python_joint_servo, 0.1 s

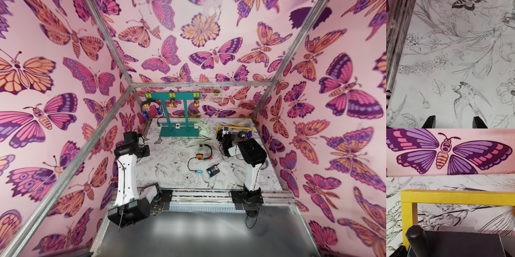R joints 18 119 46 58 19 5, 495 -206 73, 97 -4 -24, -4 -100 -1, 75. L joints 19 62 68 -73 1 4, 217 378 216, 40 11 -91, 26 -96 0, 32. Camera -107 35 872, 63 3 -78, 2 -100 -2
right.servo_j([0.308, 2.072, 0.804, 1.006, 0.339, 0.082])
right.gripper.move(0.075)
left.servo_j([0.336, 1.078, 1.195, -1.272, 0.015, 0.074])
left.gripper.move(0.032)

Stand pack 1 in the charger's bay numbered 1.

right.servo_j([0.326, 2.021, 0.762, 0.980, 0.383, 0.091])
right.gripper.move(0.074)
left.gripper.move(0.034)
